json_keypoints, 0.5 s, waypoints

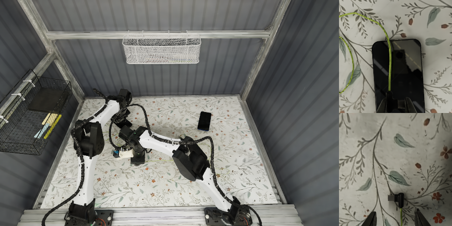R 254 117 40, -4 22 -98, 100 9 -2, 42. L 527 252 54, 31 32 -90, 70 -71 -1, 19. Camera -121 -57 882, 64 0 -77, -2 -100 -1
{"right": {"points": [259.0, 91.3, 156.8, 223.5, 114.8, 40.4, 285.4, 120.2, 39.2]}, "left": {"points": [489.6, 214.0, 161.1, 540.7, 237.9, 53.4, 513.2, 265.8, 53.7]}}

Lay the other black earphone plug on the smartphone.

{"right": {"points": [256.7, 95.7, 129.3, 224.0, 120.2, 12.9, 281.3, 125.3, 12.1]}, "left": {"points": [490.1, 215.4, 134.6, 546.7, 232.2, 26.2, 506.0, 273.4, 26.8]}}
